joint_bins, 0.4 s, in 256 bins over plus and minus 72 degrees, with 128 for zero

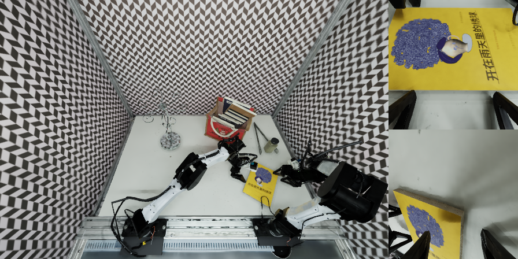R joints -44 97 50 -48 -30 -12, 232 -408 27, 27 42 -87, -47 -73 -50, 59. L joints -53 155 129 -41 48 60, 251 -232 15, -44 -66 -61, -84 55 1, 92. Camera -42 64 796, 63 1 -78, 0 -100 -1

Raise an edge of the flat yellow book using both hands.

128 127 127 128 128 128 164 128 128 127 129 128 128 255
